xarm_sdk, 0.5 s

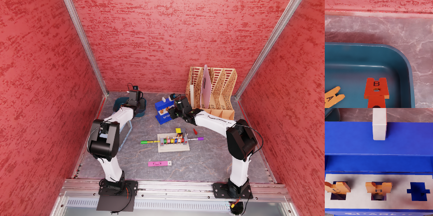R 444 20 147, 67 39 -63, 50 -86 0, 38. L 499 252 157, 80 5 -60, 5 -100 -1, 15. Camera -135 86 872, 63 0 -77, 2 -100 2
right.set_servo_cartesian([444.1, 19.6, 146.9, 179.9, -50.7, 30.3])
right.set_gripper_position(364)
left.set_servo_cartesian([498.6, 251.9, 157.0, -179.1, -53.0, 2.3])
left.set_gripper_position(148)

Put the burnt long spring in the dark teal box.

right.set_gripper_position(367)
left.set_servo_cartesian([511.7, 255.0, 160.5, -179.1, -55.2, 4.2])
left.set_gripper_position(98)
